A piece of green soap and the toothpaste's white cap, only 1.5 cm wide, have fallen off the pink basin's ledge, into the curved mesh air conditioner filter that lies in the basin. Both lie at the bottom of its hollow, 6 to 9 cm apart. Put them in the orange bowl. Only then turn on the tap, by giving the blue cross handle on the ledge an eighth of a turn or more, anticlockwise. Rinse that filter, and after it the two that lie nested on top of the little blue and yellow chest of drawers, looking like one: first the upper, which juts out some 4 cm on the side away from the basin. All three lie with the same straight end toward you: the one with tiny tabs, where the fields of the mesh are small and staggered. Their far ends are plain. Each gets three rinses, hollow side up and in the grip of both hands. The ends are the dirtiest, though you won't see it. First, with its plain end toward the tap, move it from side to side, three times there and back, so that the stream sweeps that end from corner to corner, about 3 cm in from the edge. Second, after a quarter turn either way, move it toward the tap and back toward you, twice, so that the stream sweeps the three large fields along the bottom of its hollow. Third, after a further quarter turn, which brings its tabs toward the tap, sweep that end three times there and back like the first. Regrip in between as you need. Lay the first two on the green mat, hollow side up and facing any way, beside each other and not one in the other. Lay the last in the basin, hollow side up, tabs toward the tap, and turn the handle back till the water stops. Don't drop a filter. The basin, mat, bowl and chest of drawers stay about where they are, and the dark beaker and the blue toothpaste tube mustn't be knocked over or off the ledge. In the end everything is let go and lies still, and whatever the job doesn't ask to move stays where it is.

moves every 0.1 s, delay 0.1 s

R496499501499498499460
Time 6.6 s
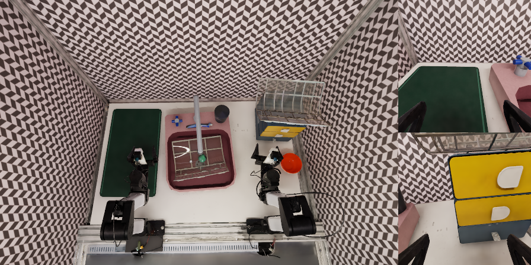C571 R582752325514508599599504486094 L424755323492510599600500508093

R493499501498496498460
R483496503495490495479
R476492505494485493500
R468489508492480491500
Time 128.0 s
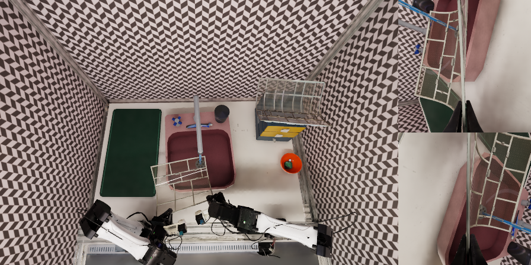C571 R505747261451577541464439571002 L463755249529553580530574440005

R530495507501507502499 L529487518506508502496
R535498502500508501499 L535491514506510502496
R540501500499508499499 L539495513505510501496
R546502499499510499499 L545496514504512501496
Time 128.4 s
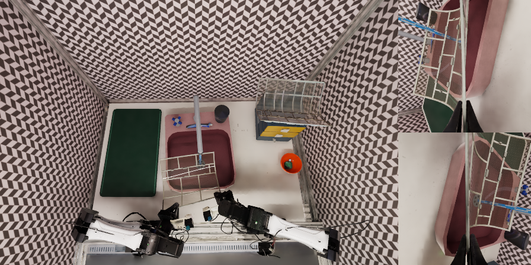C571 R514745264452574547471436571002 L472752254533551579527575440005

R536502498498507499499 L536496510504510501496
R538503495498508499499 L537496507504510501496
R540504493498508499499 L539497506503510501496
R546505491497509499499 L545498506502511501496
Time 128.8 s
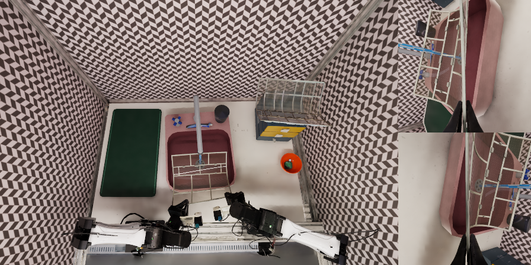C571 R526744264455573552477435572002 L483752258540550577522576439005

R537504493497508499499 L537497504502509500497
R536502490497508500499 L536495502502509501497
R537502487497509500499 L537495500502509501497
R544503485498510500499 L543494499502510501497
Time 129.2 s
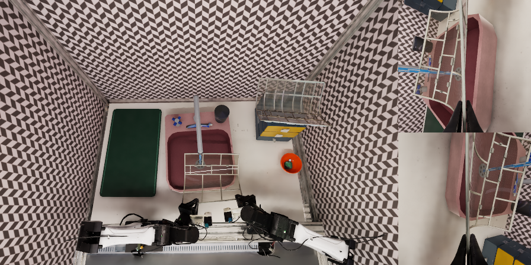C571 R538745262460574554482435574002 L495753259546550573517576438005

R537503487498509500499 L536495499502509501497
R508503497498504500499 L508496500502503501497
R481501507497499500499 L481497501501498501497
R463501512498495500499 L464497502501494501497
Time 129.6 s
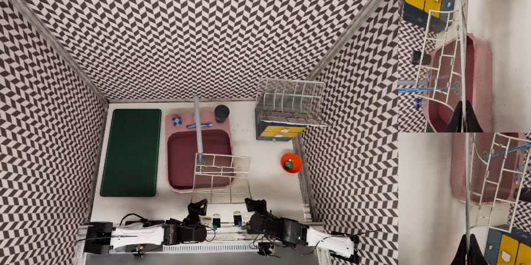C571 R546745259462573556486435575002 L503752258550550571513577437005

R464500511499495501499 L466496502502494501496
R463499509500494501499 L464495501503492501496
R461498508500493500499 L462495499503491501496
R454498509500491500499 L456496497503490501496
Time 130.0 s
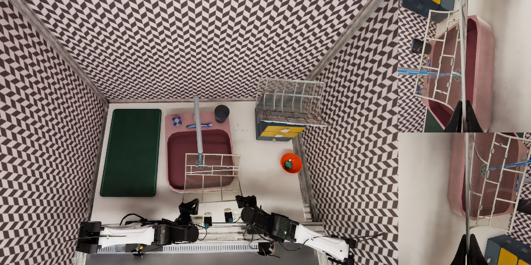C571 R535745262459574553482437575002 L492753258546551573516576437005

R462497508500493500499 L464495499503492501496
R462498506501493501499 L464495496504491501496
R460497503501492501499 L462495493504491501496
R455497502501492501499 L458495491504490501496
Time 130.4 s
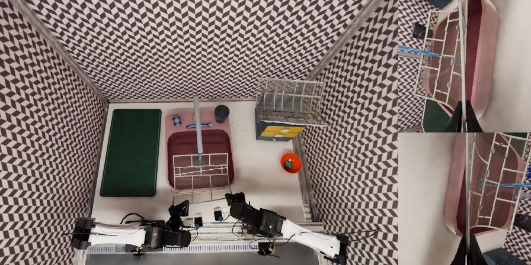C571 R524746263455575549476437574002 L481753256540552576521575438005

R462495503501494501499 L464493495504492501496
R466494502502495502499 L467491495504493501496
R471494501502495501499 L472489495505494501496
R473493500502496502499 L474487495505494501496
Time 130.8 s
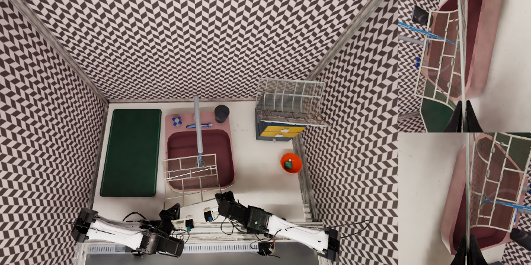C571 R513747263453576544470439573002 L471755253535553578526574438005

R477493501502497501499 L478487497505494500497
R480493502503497502499 L481487499506495500496
R482492503503498502499 L483486501506496500497
R484493503503498502499 L485486502505496500497
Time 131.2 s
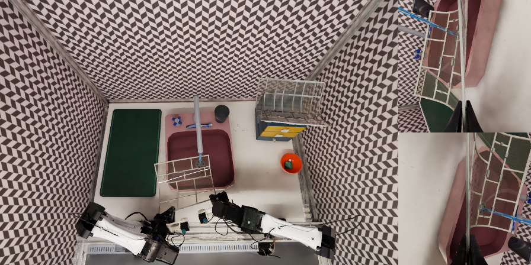C571 R507747262451576542467439572002 L465755250531553579529574439005

R485492503 L486486502505497500497
R486493503 L487487502505497501497
R486493502502499501499 L487488501505497501497
R489493503 L490488503505498501497
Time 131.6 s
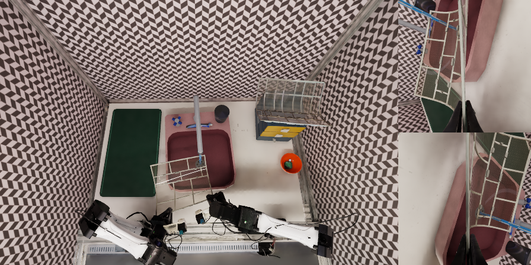C571 R503747261449576541465438571002 L462755248529552580530574440005

R492493503 L492488504505498500496
R494493503 L495487505505499501496
R495494503 L495488505505499502496
R495494503 L496488506505500502496
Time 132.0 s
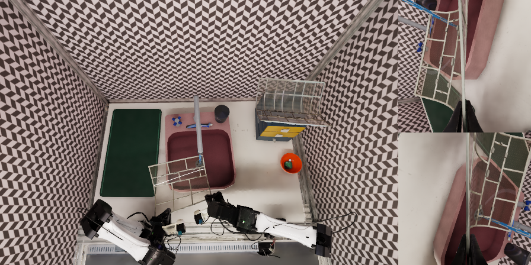C571 R502747261449576541464438570002 L461755248528552581531574441005

R496494503 L496488505505500502496
R496495503 L496489505504500502496
R497497502 L498491504504501501496
R498499501 L499494503503501501496
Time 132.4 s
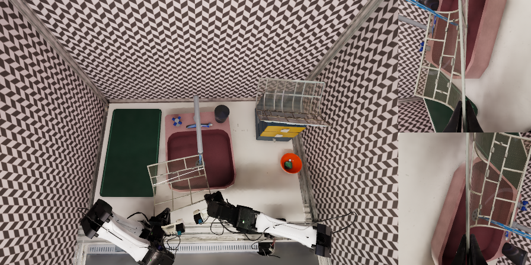C571 R501745262448575542465437569002 L460753248527551581531575442005

L500496503503501501496
L501496502
L501497502
R500502500 L501497501
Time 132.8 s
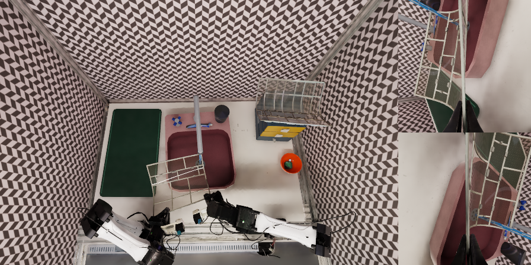C571 R501745262448574543465436569002 L460752249527551582531576443005

R501502500 L501498501
R501502500 L501498501
R501502499 L501498501
R501502499 L502498501
R501502499 L502498501
R501502499 L502498501
R501502499 L502498501
R501502499 L502498500
R501502499 L501498500
R501502499 L501498500
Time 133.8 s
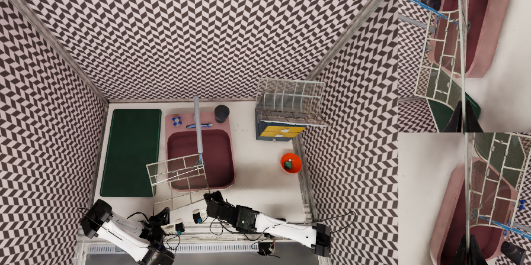C571 R501745263448574543466436569002 L460752249527550582530577443005

R501502499 L501498500
R501502499
R501502500
R516502502499503500499 L515498507500504499496
R531503504499506499499 L528498514500507499496
R543503504498508499499 L541498518499510498496
R538504501497506498499 L538501511498509498496
R543507497496506497499 L543505507497510498496
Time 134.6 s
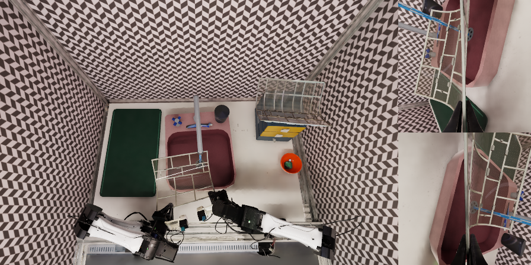C571 R507743265449572548473434570002 L465750254529549582526579444005

R548510494495507496499 L548508506496511497496
R554512492494508496499 L554509507495513496496
R545511492494506495499 L546508504495512495496
R545511490494506495499 L547508502495512495496
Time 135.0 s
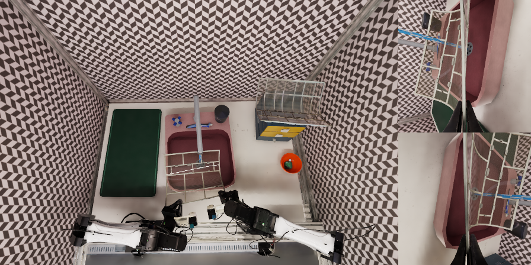C571 R519743266452571552479434572002 L476749258535549580521579443005

R547511487495507495499 L549509501495512496496
R553511486495508496499 L554509501495513496496
R545510488495506496499 L546507499495511495496
R543507486496506496499 L545504498495511495496
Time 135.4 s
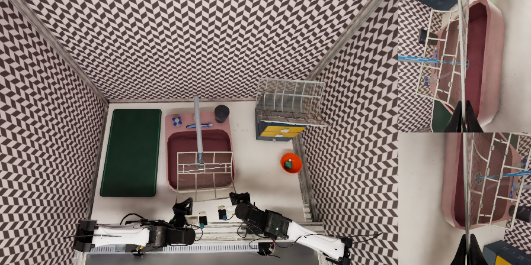C571 R531744264457572554484435574002 L488750260541549577516579441005

R542505483496506497499 L545504496495512496496
R549506481497508498499 L549505495495513496496
R541507484497507497499 L543504495495511496496
R513506494497502497499 L515505496495506496496
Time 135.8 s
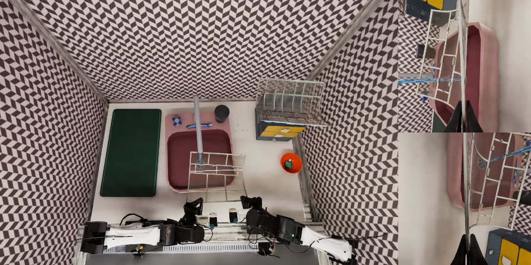C571 R543744260461573557490435576002 L500750259546549574511579440005

R485504503497497498499 L487506497495501496496
R467503509498492498499 L470505499495497496496
R470502509499492498499 L473505498496497495496
R468500507500490498499 L472504496496496495496
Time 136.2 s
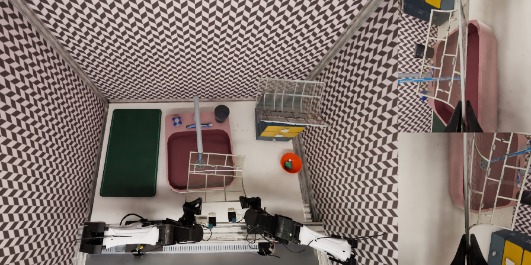C571 R539745261460574554489438577002 L496751260545551574511579439005

R467499505500490498499 L471504493497495494496
R461499505501489498499 L464504492497494494496
R469499503501490498499 L472505493496494494496
R469499501501490498499 L473504490496494494496
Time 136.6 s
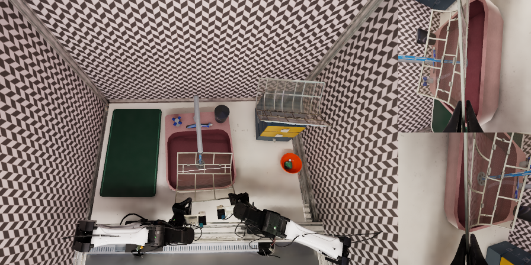C571 R527745264456574551484438576002 L484750259539551577514579441005

R468499499501489497499 L472505486496494494496
R462499498501489497499 L466505484496492493496
R470498498501491498499 L473504487495494493496
R471498496501491498499 L474504485495494493496
